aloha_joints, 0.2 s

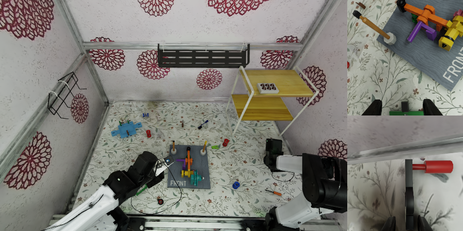R joints -11 96 33 4 35 73, 300 -464 27, 32 -65 -69, -93 -7 -37, 27. L joints -39 50 33 -33 -5 25, 210 154 139, 56 -34 -75, -78 -52 -35, 44. Camera -74 76 833, 65 2 -76, 2 -100 -1
[-0.686, 0.870, 0.574, -0.576, -0.091, 0.440, 0.47, -0.195, 1.676, 0.577, 0.077, 0.605, 1.279, 0.30]

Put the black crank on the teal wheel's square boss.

[-0.686, 0.870, 0.574, -0.576, -0.091, 0.440, 0.46, -0.194, 1.676, 0.566, 0.082, 0.595, 1.269, 0.29]
